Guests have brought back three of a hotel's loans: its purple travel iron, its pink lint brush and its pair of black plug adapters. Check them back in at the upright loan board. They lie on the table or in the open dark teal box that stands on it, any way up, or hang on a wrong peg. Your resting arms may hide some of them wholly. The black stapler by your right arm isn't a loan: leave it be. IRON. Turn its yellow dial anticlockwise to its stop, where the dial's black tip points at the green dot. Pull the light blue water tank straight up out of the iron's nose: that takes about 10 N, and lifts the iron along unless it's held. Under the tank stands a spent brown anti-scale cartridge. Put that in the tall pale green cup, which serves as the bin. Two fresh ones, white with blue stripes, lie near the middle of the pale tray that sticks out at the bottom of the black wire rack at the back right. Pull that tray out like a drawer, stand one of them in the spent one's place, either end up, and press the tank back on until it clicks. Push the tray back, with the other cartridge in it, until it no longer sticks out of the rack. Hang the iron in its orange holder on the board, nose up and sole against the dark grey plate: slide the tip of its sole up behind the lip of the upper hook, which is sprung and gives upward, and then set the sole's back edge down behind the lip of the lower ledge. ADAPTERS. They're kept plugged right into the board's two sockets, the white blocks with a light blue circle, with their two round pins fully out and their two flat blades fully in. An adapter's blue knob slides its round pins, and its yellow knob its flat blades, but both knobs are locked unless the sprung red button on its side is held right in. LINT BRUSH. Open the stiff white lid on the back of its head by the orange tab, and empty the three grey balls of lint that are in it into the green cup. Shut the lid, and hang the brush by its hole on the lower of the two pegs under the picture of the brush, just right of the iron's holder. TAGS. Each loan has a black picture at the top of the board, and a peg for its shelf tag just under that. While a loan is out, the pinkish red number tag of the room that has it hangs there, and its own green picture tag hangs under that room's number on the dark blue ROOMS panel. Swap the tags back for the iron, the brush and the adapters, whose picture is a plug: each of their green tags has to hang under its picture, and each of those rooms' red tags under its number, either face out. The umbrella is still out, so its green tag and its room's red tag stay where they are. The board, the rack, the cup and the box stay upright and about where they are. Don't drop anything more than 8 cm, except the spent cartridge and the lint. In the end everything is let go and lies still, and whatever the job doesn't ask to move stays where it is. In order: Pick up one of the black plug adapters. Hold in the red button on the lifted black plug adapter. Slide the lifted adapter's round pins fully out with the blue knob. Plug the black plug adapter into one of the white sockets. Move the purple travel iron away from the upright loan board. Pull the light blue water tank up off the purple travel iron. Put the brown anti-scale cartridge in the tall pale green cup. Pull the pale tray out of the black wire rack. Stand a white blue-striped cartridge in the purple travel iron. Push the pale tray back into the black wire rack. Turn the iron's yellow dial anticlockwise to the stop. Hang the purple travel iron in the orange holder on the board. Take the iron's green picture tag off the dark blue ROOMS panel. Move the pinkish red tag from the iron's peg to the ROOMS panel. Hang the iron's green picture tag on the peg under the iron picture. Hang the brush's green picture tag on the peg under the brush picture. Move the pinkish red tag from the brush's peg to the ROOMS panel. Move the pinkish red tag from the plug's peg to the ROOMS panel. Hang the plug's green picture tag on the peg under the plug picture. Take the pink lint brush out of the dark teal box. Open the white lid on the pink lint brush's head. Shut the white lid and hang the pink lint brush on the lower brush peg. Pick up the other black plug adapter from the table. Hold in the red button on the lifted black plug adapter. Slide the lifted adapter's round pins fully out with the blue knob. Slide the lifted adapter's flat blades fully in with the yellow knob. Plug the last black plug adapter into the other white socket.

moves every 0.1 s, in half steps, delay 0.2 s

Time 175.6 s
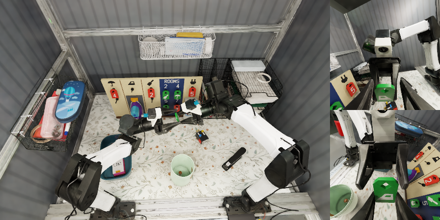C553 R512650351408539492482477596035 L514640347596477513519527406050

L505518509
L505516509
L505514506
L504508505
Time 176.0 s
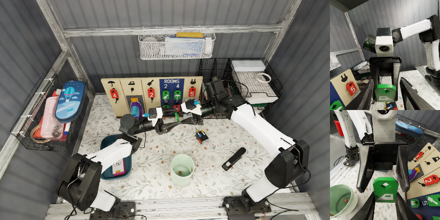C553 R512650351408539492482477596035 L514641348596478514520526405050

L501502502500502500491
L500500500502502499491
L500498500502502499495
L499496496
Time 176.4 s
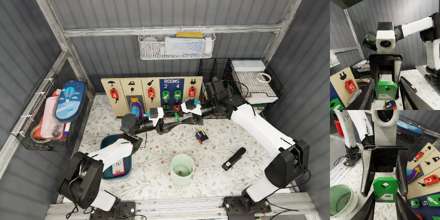C553 R512650351408539492482477596035 L515642349597479514519524405042

L499494496
L499494496
L499496496503502500460
L499498496500502500460
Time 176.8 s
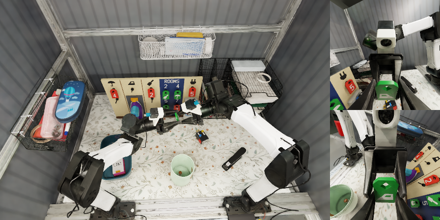C553 R512650351408539492482477596035 L515642349597478514520525405042

L500500497500502500465
L499500498500502500465
L499498498500502500465
hold
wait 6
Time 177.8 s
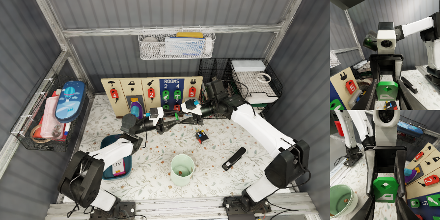C553 R512650351408539492482477596035 L515642349596478514520525405036

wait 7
R501500502500500500518
R501500502500500500518
R500502500500500500516
R500502497 L500502506
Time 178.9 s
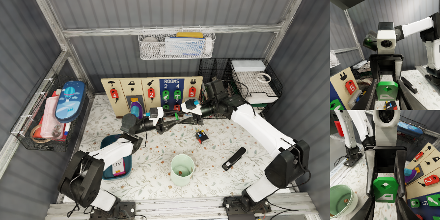C553 R512650351408539492482476595051 L515642348597478511516526405036

R510502494496498498500 L499504511497492500490
R521500490496496498500 L499504511497492500490
R540490492494498500500 L498504513497492500490
R557476493493498501500 L499504511497492500490
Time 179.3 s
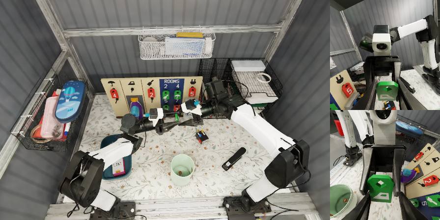C553 R513651351408539492482476595051 L515641347597478510516526405036

R551466496495498504500 L499506511496492501490
R539462493 L501508510496494501490
R518474487495496504500 L484514521491484502490
R507484486494496502500 L472518535487472503490
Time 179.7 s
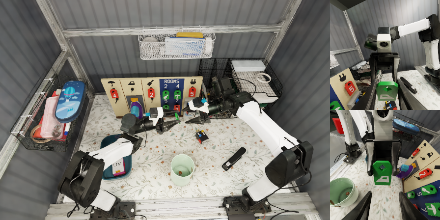C553 R522648353408540495484475595051 L515642349597478514519525405036

R501490489494496502500 L437530556478448505490
R501490492494496502500 L406540575471430506490
R501488492494498502500 L384546586467418507490
R501488492493498504500 L376550589464412507490
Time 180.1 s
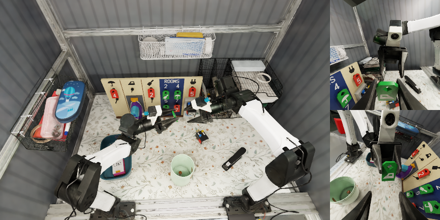C553 R522648353409540494483475595051 L508644355592481534537518409036

R499492493493498504500 L375556588461412507490
R499492493493498504500 L373560585461412507490
R500492494494498502500 L368560583461410507490
R500494494 L366560577461410507490
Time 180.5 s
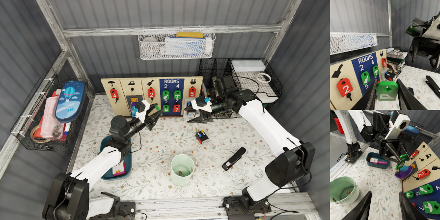C553 R522647352408540494482475595051 L490647368569490572572506431036

L366550574465410506490
L364534571470412505490
R498504501 L373516573476418502490
R500504503 L385516574477424501490
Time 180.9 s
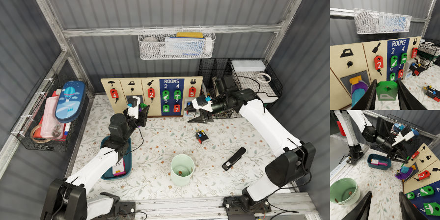C553 R522646351408538492482476595051 L471655379532507595595501468036

R500504503 L422518575482448500490
R500504503 L453514571489468499490
R500504503 L477514562496484498490
L489510554499494498490
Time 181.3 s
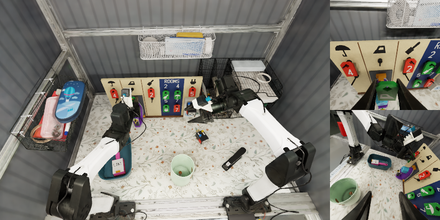C553 R522646351408538492482476595051 L458656390502517599600502498036

L494504534
L497492521505500496490
L501484510506502495490
L502484509506502495490
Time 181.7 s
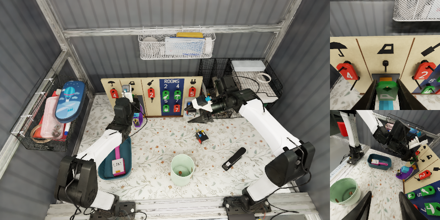C553 R522646352408539492482477596051 L457660396498520598600503501036

L502484509506502495490
L502484509506502495490
L502486509506502495490
L501492507
L504496505
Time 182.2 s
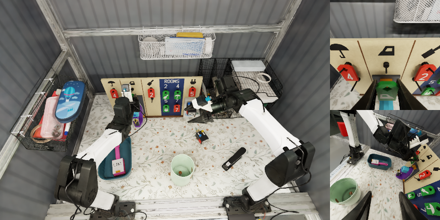C553 R522646352408539492482477596051 L456659397498519598600501502036

L504498502
L503498500
hold
hold
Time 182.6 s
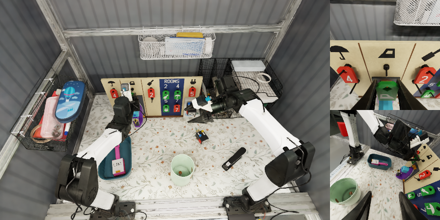C553 R522646352408539492482477596051 L456658397499517598600500501035

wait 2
L500504506
L499504514
L498506520
L495506522
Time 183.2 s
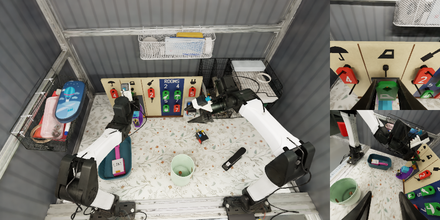C553 R522646352408539492482477596051 L457658398499518598600500501035

L497502515
L499498508
L500494503
L500492503
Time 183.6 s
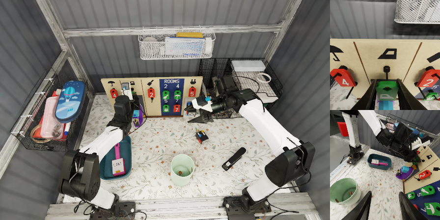C553 R522646352408539492482477596051 L456660401499519598600500501035

L500492503
L498494501
hold
hold
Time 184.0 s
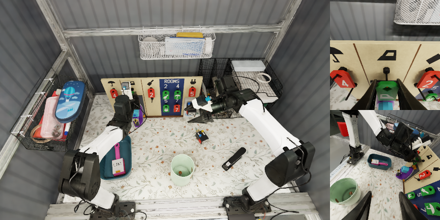C553 R522646352408539492482477596051 L456659401499517598600500501035

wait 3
L501502504
L501504510
L501506517
L503506521
L501504520
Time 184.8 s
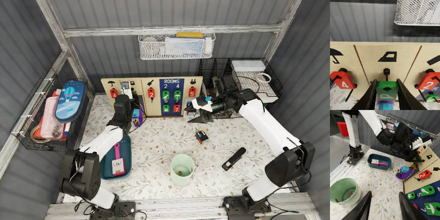C553 R522646352408539492482477596051 L456659402499518598600500501035

L500502518
L499498511
L501498507
L500498503
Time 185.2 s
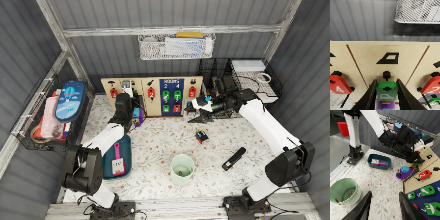C553 R522646352408539492482477596051 L456661405499518598600500501035

L501498502
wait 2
R498514523498518486500 L501498507
R498528544497536471500 L501498510
R489536570498562457500 L501500510
R480536585503580451500 L500504506
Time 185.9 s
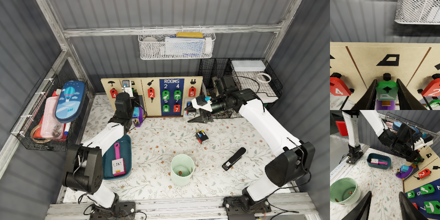C553 R523648354410543497487478597051 L456660406499517598600499501035

R474524593509596458500 L500506503
R475512600517606470500 L498504501
R480502603524612488500
R484500598528616502500
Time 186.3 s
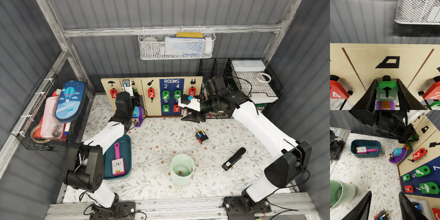C553 R516655363427563526516478596051 L456661407499518598600499501035

R485496594533616517500 L500502500500500503516
R484484590539616530500 L500502500500500503516
R484482587543612545500 L500504500500500503514
R485490584544610552500 L500504500
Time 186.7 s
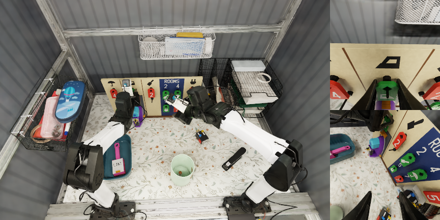C553 R510661372451561562557469576051 L456660407499517599600499501050

R488496578546606560500 L499504490
R489492570550604568500 L499504480496498501500
R488494563551596572500 L498500454
R486498554551588572500 L499498430
